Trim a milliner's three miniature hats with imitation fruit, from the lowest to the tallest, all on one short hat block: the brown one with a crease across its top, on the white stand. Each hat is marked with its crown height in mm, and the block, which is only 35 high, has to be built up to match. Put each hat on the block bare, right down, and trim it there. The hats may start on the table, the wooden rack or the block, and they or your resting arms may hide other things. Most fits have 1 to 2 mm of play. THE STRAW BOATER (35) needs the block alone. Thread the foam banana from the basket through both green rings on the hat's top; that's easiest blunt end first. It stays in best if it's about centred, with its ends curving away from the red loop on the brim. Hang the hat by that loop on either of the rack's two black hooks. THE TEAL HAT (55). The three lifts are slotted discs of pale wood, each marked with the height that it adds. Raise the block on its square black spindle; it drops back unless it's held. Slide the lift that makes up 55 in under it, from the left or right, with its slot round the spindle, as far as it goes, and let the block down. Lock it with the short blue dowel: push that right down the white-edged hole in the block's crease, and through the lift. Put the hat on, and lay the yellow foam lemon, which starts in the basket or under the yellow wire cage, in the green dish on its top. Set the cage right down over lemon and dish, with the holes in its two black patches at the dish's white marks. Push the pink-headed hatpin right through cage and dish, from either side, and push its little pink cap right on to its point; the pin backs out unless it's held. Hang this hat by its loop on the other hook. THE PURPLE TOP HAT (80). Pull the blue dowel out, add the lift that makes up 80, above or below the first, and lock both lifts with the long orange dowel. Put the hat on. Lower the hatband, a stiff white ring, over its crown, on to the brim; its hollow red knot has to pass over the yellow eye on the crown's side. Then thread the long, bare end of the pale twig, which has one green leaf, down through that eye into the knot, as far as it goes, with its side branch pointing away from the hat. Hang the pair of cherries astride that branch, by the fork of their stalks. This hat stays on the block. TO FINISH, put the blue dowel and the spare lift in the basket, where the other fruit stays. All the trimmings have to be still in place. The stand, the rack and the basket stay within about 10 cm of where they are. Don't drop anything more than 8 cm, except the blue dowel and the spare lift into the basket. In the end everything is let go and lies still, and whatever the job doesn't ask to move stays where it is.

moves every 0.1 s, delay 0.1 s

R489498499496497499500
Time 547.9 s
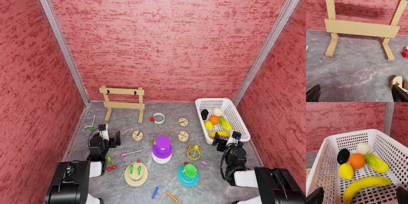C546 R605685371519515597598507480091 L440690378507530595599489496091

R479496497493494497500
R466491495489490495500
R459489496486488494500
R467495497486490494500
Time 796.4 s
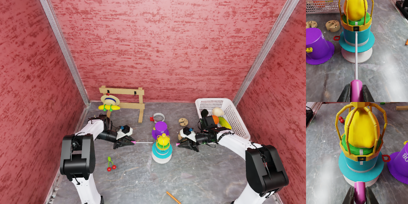C546 R537686357412548502503502600013 L476686359588547499499500400014

R499498503
R499498502
hold
hold
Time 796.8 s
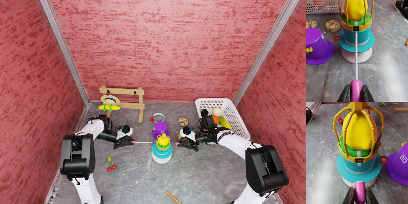C546 R536686358412548503503500600013 L476686359588547499499500400014

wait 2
L501501500
L503501500
L504501500
L505501501
L505500502
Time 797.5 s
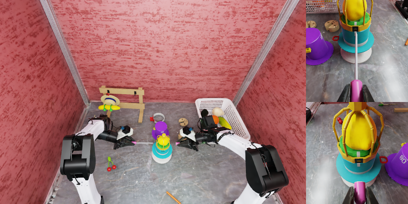C546 R536686358412548503504500600013 L477687358588547498498500400014

L505501502
L505501502
L505501502
L504500503
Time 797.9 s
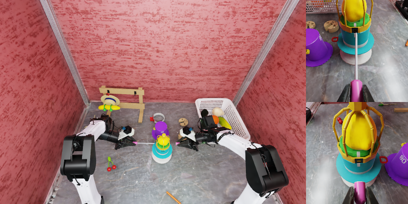C546 R536686358412548503504500600013 L478687358588547498498499400014

L502500503
L501499503
L500499502
hold
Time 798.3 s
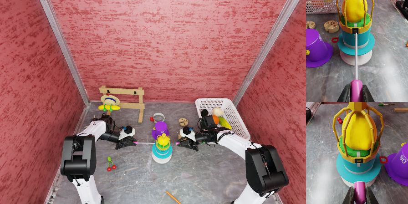C546 R536686358412548503504500600013 L479687358588547498498499400014

hold
hold
hold
hold
hold
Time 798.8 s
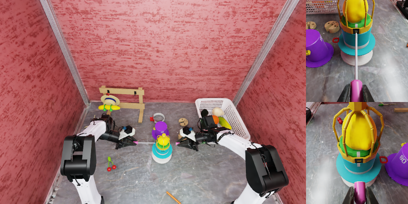C546 R536686358412548503504500600013 L479687359588547499499500400014

hold
L501500500
hold
L502500500
L503501500
L503501499500500501490
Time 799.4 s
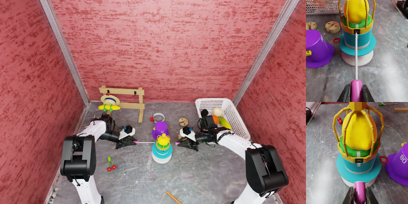C546 R536686358412548503504500600013 L479687359588547499499500400014

L503501499
L502501500
L502501500
L502502500
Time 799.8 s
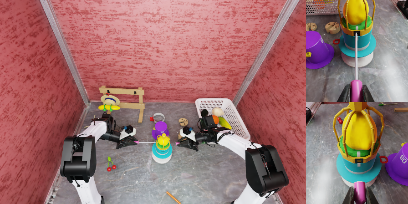C546 R536686358412548503504500600013 L480686359588547499499501400014

L502502500
L502502500
L501502499
L501502499
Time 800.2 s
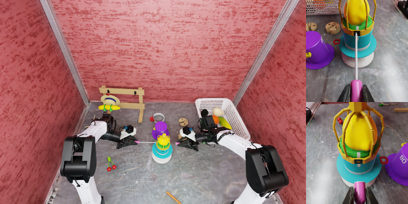C546 R536686358412548503504500600013 L480686359588547499499500400014

hold
hold
hold
hold
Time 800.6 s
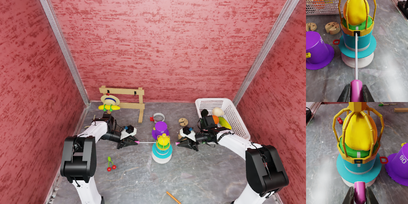C546 R536686358412548503504500600013 L481686359588547499499500400014

hold
hold
L500501499500501502490
hold
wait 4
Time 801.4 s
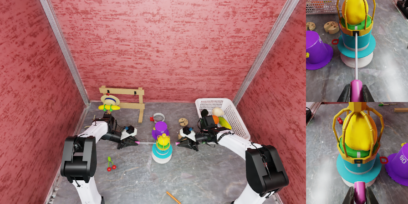C546 R536686358412548503504500600013 L481687359588548499498500400014

hold
hold
hold
hold
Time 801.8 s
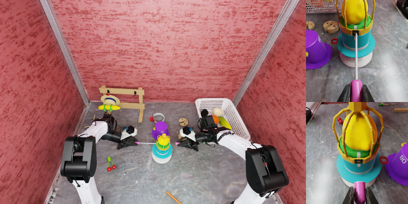C546 R536686358412548503504500600013 L481687358588548498498499400014

L500499502501500499490
L499499502
L499499502501500498490
hold
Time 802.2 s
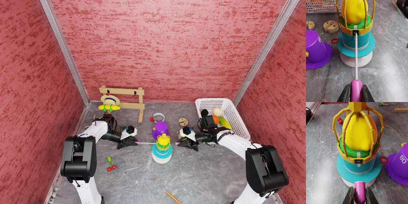C546 R536686358412548503504500600013 L481687358587549498498500400014

hold
hold
hold
L502500500
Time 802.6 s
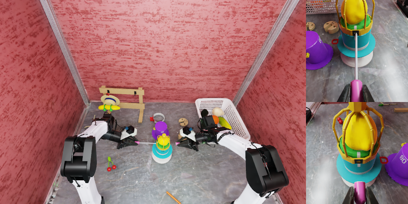C546 R536686358412548503504500600013 L481687359587549498497501400014

L503500500
L504500500499500497490
L504501501
L504501501
L504502501
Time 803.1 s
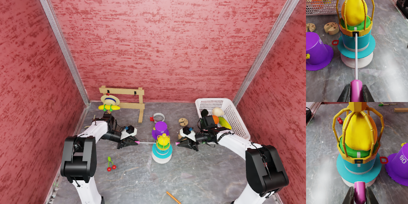C546 R536686358412548503504500600013 L481686359588548498497501400014

L505502500
L506502500498499498490
L506502499498499498490
L505502499498499498490
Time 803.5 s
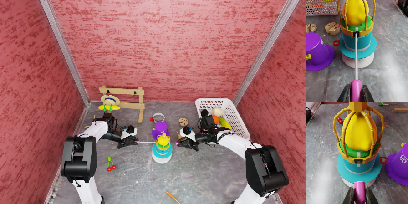C546 R536686358412548503504500600013 L481686359588548499498502400014

L504502497498499498490
L504501497498500498490
L504501496497500498490
L503501497
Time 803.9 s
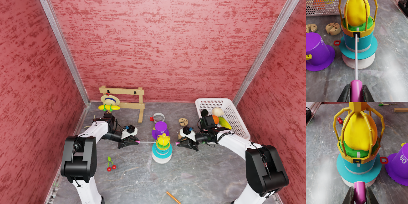C546 R536686358412548503504500600013 L482686360588547499498502400014

L503501497
L502501498
L501500499
hold
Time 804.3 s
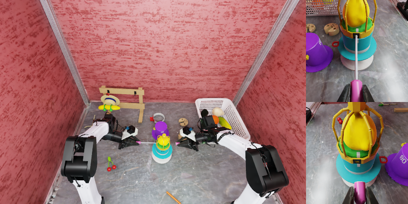C546 R536686358412548503504500600013 L482687359589546499498500400014

hold
L502499500
L504499499
L506499498500499501490
L507498498
L507497499
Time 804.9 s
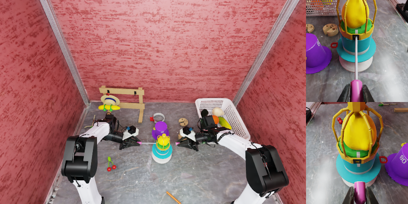C546 R536686358412548503504500600013 L484687358589546498499498400014

L507496501503499502490
L506497501502499502490
L506497501502499502490
L506497501502499502490
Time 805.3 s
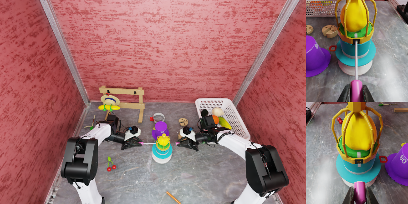C546 R536686358412548503504500600013 L487687358589546498499498400014

L506497501503500503490
L507497502503500503490
L507497501503500503490
L506497501503499502490
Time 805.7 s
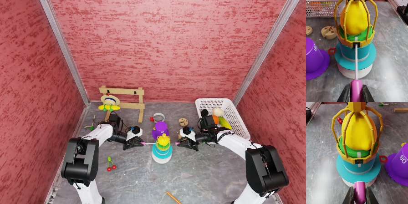C546 R536686358412548503504500600013 L489687358589546498499497400014

L507498501503499502490
L508498501503500502490
L508498501503500503490
L508498501503500503490
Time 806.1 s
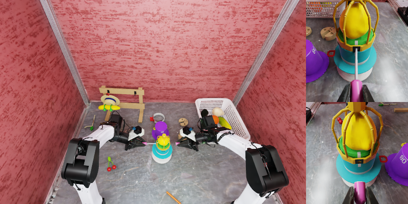C546 R536686358412548503504500600013 L491687358589545498499496400014

L508498501503500503490
L507498501503500503490
L507498501503500503490
L507498500503499502490
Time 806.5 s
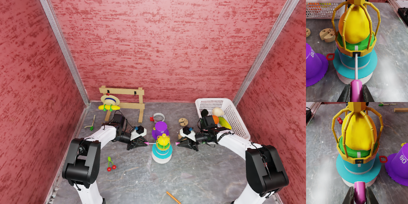C546 R536686358412548503504500600013 L494687358589546498499496400014

L507498500504499502490
L509498501504500502490
L511498501504500503490
L509498501504501502490
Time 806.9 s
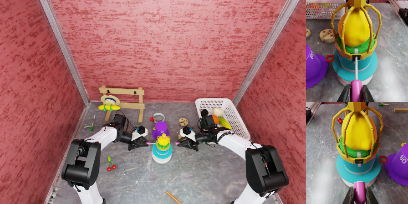C546 R536686358412548503504500600013 L495687358589546498500496400014

L509498501504500502490
L508498501504500502490
L509499501503500502490
L510499501504500502490
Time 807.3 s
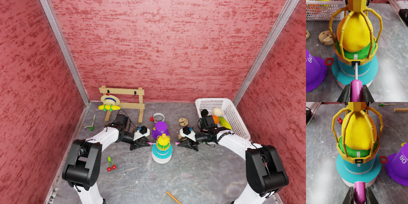C546 R536686358412548503504500600013 L498687357589546498500496400014

L511499502504500502490
L510499501503500502490
L508499501503500503490
L508499501503500503490
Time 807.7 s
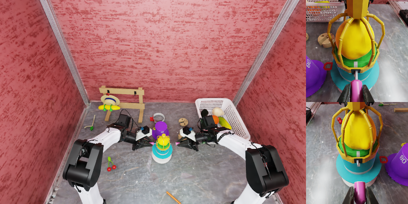C546 R536686358412548503504500600013 L501687357589546498499497400014

L509499501503499502490
L508499501503500502490
L506499501504500502490
L503499501503500503490
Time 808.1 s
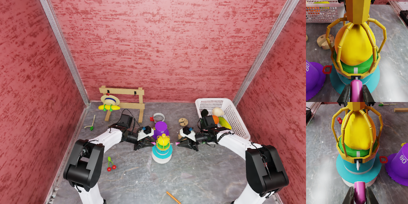C546 R536686358412548503504500600013 L503687357589546498499497400014

L502499501504500502490
L502500501503499502490
L502500501503499502490
L501500502503499502490
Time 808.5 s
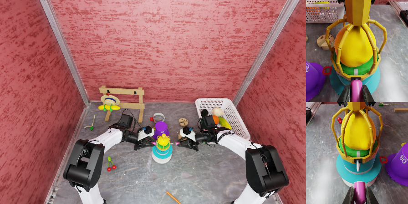C546 R536686358412548503504500600013 L503687357589546498499497400014

L500500501503500502490
hold
hold
hold
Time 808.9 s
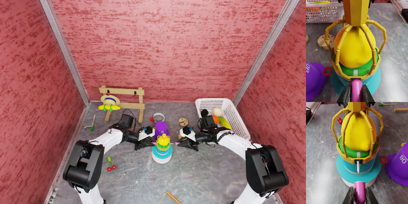C546 R536686358412548503504500600013 L504687358588547499500499400014

hold
hold
R498501500
R497501500
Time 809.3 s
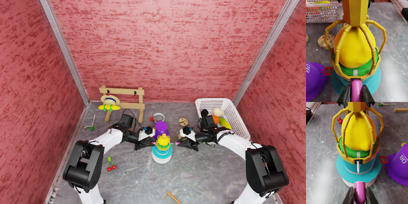C546 R536686358412548503503500600013 L504687358588547499499499400014

R495501500500499500490
R494502499
R494502500500499500490
R494503501
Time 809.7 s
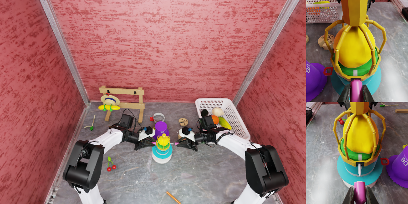C546 R535686358412547502502500600013 L504687358588547499499500400014

R496503502
R498504502
R499504502
R499504502
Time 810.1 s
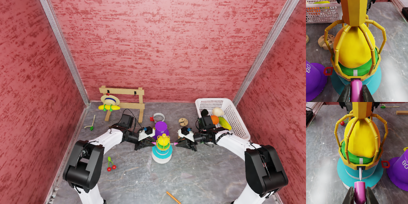C546 R534685358412547502501499600013 L504687358588547499499500400014

R499504502
R500505501
R500505501
R500504501
